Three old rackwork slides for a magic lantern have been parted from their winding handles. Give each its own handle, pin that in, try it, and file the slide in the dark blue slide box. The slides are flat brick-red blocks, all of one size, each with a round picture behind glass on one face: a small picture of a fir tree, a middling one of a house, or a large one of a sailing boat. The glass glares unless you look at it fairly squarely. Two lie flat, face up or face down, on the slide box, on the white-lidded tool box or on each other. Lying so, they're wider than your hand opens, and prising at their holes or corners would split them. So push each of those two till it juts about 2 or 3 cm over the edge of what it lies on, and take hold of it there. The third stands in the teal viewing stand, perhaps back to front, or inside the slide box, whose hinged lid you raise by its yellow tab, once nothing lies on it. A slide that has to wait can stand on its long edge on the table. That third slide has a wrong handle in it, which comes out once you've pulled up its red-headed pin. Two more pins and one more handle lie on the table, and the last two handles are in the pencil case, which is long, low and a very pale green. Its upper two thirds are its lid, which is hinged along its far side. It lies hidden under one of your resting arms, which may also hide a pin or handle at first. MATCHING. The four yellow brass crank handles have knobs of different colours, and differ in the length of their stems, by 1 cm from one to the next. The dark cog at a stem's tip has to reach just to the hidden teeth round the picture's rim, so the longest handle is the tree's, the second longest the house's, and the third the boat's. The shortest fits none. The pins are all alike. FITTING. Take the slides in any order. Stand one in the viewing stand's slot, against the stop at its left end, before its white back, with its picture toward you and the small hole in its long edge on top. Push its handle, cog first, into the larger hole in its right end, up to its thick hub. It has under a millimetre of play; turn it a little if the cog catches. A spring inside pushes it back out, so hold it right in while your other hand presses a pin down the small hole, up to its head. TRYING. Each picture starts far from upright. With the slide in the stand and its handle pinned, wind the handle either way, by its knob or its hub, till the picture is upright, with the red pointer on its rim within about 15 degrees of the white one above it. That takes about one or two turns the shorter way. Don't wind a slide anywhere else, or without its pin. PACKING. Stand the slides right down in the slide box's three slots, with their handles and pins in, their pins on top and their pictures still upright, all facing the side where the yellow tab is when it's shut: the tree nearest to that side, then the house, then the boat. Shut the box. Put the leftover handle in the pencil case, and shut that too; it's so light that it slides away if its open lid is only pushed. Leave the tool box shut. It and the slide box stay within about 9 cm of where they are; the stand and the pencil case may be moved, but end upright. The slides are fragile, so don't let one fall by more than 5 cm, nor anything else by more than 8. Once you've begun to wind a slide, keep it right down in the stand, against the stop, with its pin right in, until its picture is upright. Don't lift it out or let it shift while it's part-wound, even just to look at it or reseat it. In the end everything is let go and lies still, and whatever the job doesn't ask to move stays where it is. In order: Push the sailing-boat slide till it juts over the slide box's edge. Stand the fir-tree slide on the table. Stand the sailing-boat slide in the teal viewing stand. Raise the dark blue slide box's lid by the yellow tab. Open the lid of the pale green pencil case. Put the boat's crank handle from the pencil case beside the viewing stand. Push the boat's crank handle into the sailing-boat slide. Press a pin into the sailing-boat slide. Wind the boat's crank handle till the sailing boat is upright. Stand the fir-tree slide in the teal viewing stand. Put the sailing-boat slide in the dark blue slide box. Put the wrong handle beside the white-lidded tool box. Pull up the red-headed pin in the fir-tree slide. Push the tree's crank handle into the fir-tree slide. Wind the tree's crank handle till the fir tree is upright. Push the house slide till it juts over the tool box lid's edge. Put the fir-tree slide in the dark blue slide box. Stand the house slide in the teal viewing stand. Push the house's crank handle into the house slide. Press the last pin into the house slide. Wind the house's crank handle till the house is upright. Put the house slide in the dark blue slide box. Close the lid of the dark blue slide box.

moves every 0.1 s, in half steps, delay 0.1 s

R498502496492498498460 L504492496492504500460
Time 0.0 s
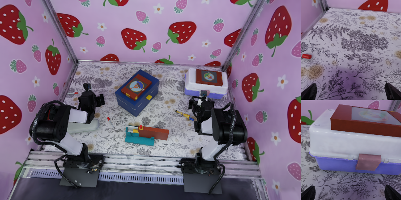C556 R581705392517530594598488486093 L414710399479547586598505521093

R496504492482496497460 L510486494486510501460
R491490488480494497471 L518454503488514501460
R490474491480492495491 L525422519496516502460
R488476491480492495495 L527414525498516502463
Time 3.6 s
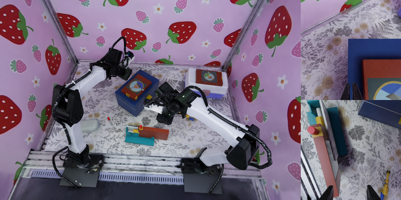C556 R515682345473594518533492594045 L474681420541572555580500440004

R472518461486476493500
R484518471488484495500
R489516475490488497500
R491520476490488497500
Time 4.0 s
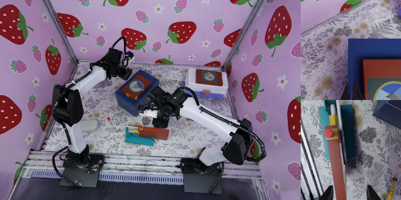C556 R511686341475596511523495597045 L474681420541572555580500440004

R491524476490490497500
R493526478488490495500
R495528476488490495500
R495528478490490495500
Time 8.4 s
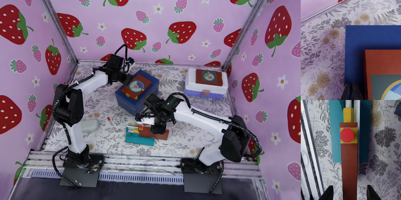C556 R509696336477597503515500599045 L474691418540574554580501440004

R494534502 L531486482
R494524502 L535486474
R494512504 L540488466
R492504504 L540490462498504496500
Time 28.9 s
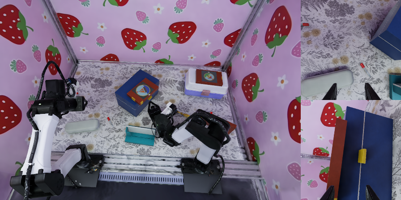C556 R504696375468515594525597493042 L420672361512579560599488495038

R493448522518514539500
R495454522516514535500
R495456522514512533500
R497456522514512533500
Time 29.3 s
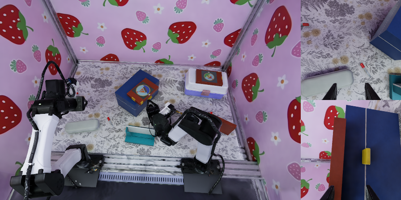C556 R502696378470511595515599494042 L420672361512579560599488495038

R497460524514512531500
R501460520513512527500
R503458516513512523500
R507456512513510521500
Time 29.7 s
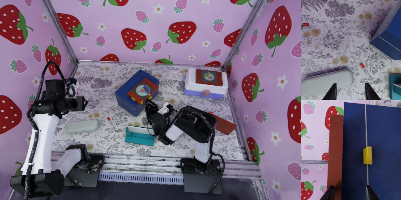C556 R500696379470509595510599494042 L420672361512579560599488495038

R506458510513510519500
R508460510513510519500
R506460510513510517500
R506464508513508517500
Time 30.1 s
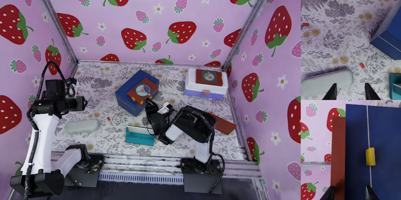C556 R501695380472507596507600495042 L420672361512579560599488495038

R504470504509504514500
R504480502506502510500
R500488500504500506500
R500494500
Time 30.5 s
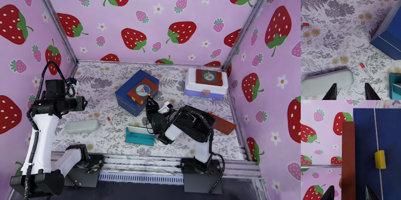C556 R501691381474501597501600499042 L420672361512579560599488495038

hold
R498504500
R498506500
R498506500
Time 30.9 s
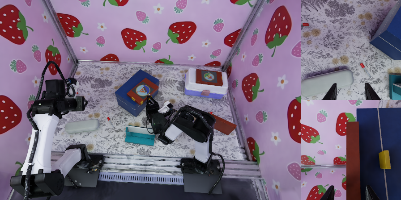C556 R501690381474499597499600501043 L420672361512579560599488495038

R500506500
R500504500
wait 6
R497506510498498496500
R491506518498494496500
R489506525500494498500
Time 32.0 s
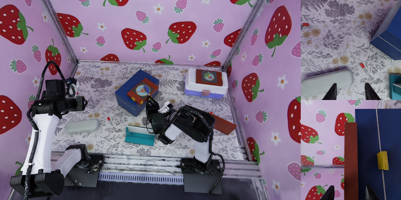C556 R502691381474500597500600500043 L420672361512579560599488495038

R485506523500494498500
R485506519500494498500
R487498517
R489494517
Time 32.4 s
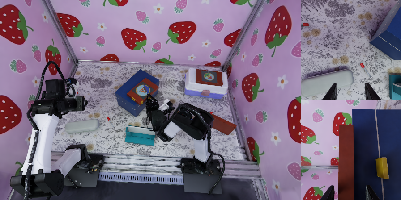C556 R501692385474501596501600499043 L420672361512579560599488495038

R491494516
R491494516500498500500
R491496510
R490498505
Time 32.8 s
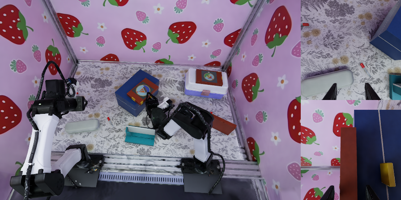C556 R501691388474501596501600499043 L420672361512579560599488495038

R492500500
R494500500
R494498500
R494498500
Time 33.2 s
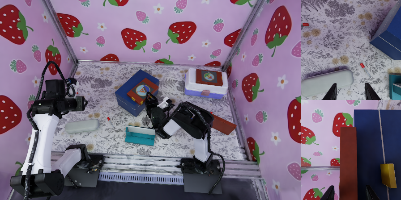C556 R500691388474501596501600499043 L420672361512579560599488495038

R494498500
R496498500
R496498500
hold
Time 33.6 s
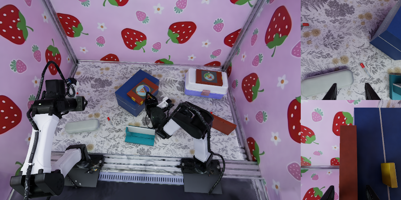C556 R500691388473501596501600499043 L420672361512579560599488495038

hold
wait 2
R500498498500500500460
R500498500500500500460
R500500500500500500481
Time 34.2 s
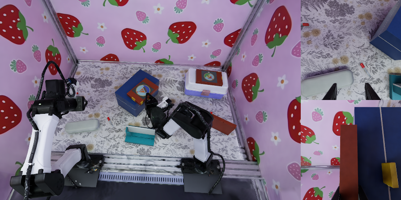C556 R500691388473501596501600499020 L420672361512579560599488495038

R502500500500500500482
R500500500500500500481
hold
R504488496
R510478492498500498490
R513460487
R519442483500500496490
R517432481504498498490
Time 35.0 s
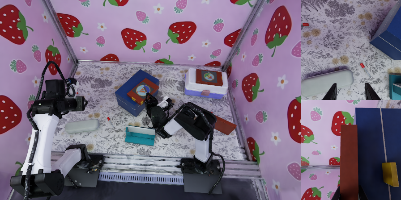C556 R500690388473504596504600497020 L420672361512579560599488495038

R513426481508496502490
R505432478512488491490
R499440472513482483490
R492444464515476473490
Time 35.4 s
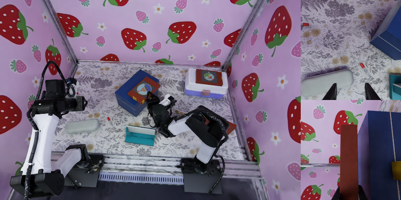C556 R502684385470506595509600496020 L420672361512579560599488495038

R488442461516472469490
R488442459516470465490
R488446459516468463490
R488452457516468461490
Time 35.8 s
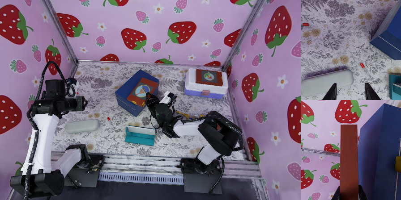C556 R500679380459510590527596502020 L420672361512579560599488495038

R488458457516468461490
R488460455516466461490
R490458456518466461490
R488454459520466463490
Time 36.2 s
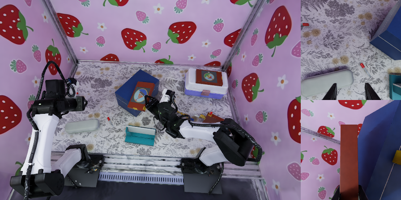C556 R498678374447519583547588510020 L420672361512579560599488495038

R486446459520464465490
R486440461522464469490
R486436461523464471490
R488440463523464471490
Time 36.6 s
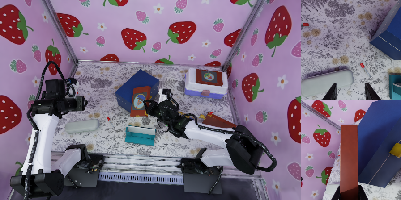C556 R497678367438530572562575522020 L420672361512579560599488495038

R488442463523464471490
R490446462523462471490
R490446462523460473490
R490446462523460473490
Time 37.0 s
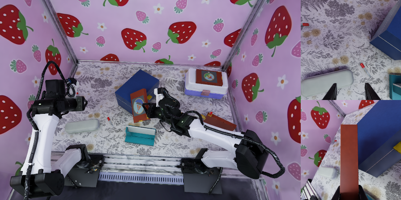C556 R496677361432541561570560538020 L420672361512579560599488495038

R492446462523460475490
R492448462523460475490
R494452460523458477490
R492454460521456477490
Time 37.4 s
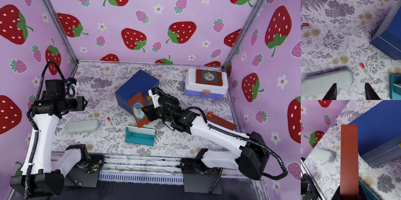C556 R495676355430552549571545554020 L420672361512579560599488495038

R492458460521456477490
R490462460519454477490
R490470462519454477490
R490482462517454475490
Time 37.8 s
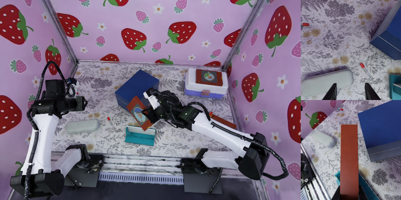C556 R495674350430560538565531570020 L420672361512579560599488495038

R490486460515452475490
R490488460515452475490
R490488462515450477490
R490494464515450477490
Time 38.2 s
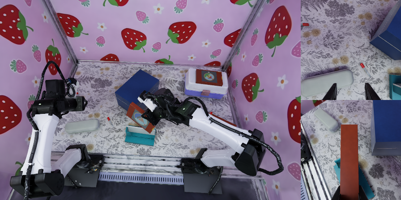C556 R495675345434571526552518583020 L420672361512579560599488495038

R490500464513450477490
R490504468511452477490
R491504472511458481490
R493500478509464488490
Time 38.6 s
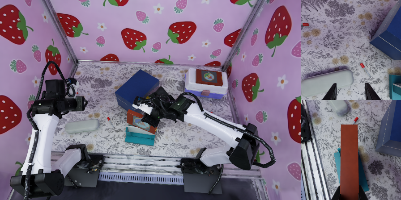C556 R494679342442580515535508594020 L420672361512579560599488495038

R493498484508472492490
R492496490506478496490
R490496495506482498490
R488498495506482498490
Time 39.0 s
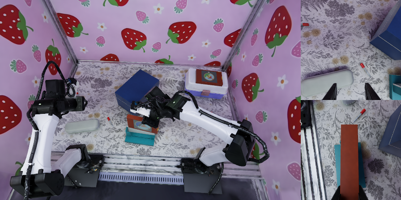C556 R495682340447584510523503597020 L420672361512579560599488495038

R488494495506486500490
R488488495504490502490
R490482497504492504490
R490480497502496506490
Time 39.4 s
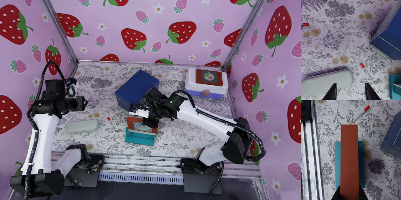C556 R494684340450586508518502598020 L420672361512579560599488495038

R492480496502496506490
R492482496502498506490
R492482496502498506490
R494486496
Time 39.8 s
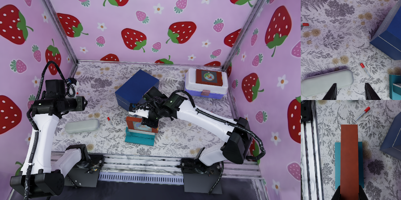C556 R494683340449586508517501599020 L420672361512579560599488495038

R496490498
R498492500
R498492500
R498492500
R498492500
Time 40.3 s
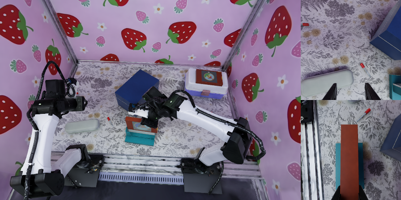C556 R493682339449585508516501599020 L420672361512579560599488495038

R498492500
R500494502
hold
hold
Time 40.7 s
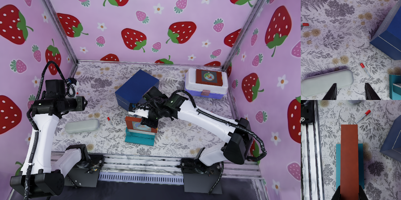C556 R493682339448585508516501599020 L420672361512579560599488495038

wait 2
R498506500
R498512498502498500490
R498518496
R500522494
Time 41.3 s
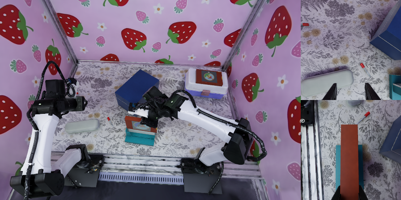C556 R493681340446584508516500599020 L420672361512579560599488495038

R504524492
R506522492
R506518492
R506518492
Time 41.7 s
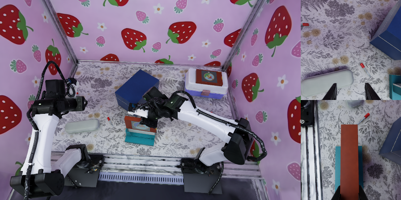C556 R492682340446584509516500599020 L420672361512579560599488495038

R506518492
R506516494
R504510498
R504506500
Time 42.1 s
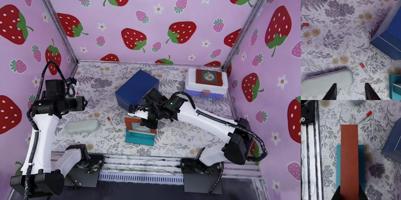C556 R493683339447584508515500599020 L420672361512579560599488495038

R502504500
hold
hold
hold
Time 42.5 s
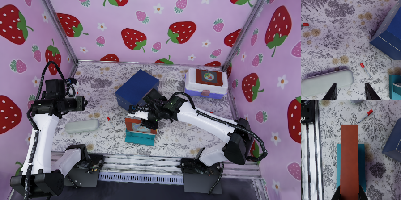C556 R493684338447585507515500599020 L420672361512579560599488495038

hold
R500506504502500502490
R500510504
R500514502
R498514504
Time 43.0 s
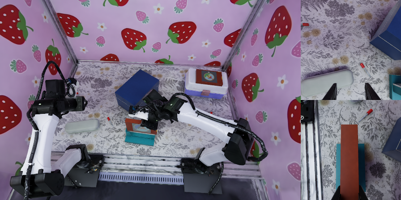C556 R493685338447585508515500599020 L420672361512579560599488495038

R496516504
R494520506
R492528506
R490536506502500502490
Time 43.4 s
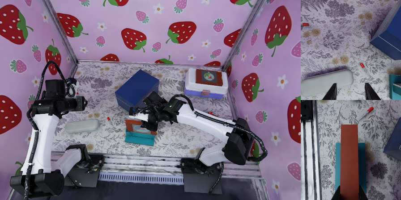C556 R493688338447584508515500599020 L420672361512579560599488495038

R490544506
R490546506
R488536507
R488532507
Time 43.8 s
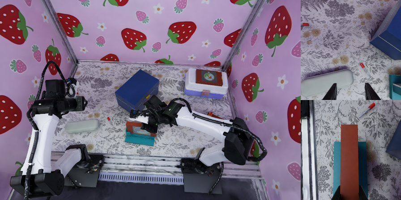C556 R493694338446584509515499599020 L420672361512579560599488495038

R488532507
R488534505
R488528505
R490524505
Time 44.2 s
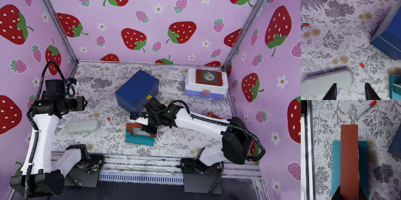C556 R493697338446584509515499599020 L420672361512579560599488495038

R492522504
R492520504
R494522504
R494524504
